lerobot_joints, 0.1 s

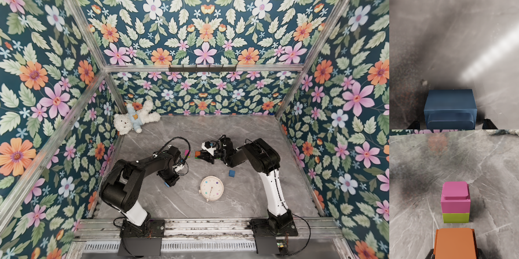R joints 26 134 62 46 -52 -20, 387 31 29, 15 95 -27, 99 -16 -2, 31. L joints -24 94 48 -44 1 18, 228 200 17, -1 0 -100, -68 -73 1, 54. Camera -118 62 886, 64 0 -77, -1 -100 0
{"right_j1.pos": 26.5, "right_j2.pos": 133.6, "right_j3.pos": 62.0, "right_j4.pos": 45.7, "right_j5.pos": -52.1, "right_j6.pos": -20.5, "right_grip.pos": 33, "left_j1.pos": -24.1, "left_j2.pos": 93.7, "left_j3.pos": 47.9, "left_j4.pos": -44.0, "left_j5.pos": 0.6, "left_j6.pos": 18.0, "left_grip.pos": 57}

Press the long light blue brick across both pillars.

{"right_j1.pos": 26.5, "right_j2.pos": 133.6, "right_j3.pos": 62.0, "right_j4.pos": 45.7, "right_j5.pos": -52.1, "right_j6.pos": -20.5, "right_grip.pos": 0, "left_j1.pos": -24.1, "left_j2.pos": 93.7, "left_j3.pos": 47.9, "left_j4.pos": -44.0, "left_j5.pos": 0.6, "left_j6.pos": 18.0, "left_grip.pos": 15}
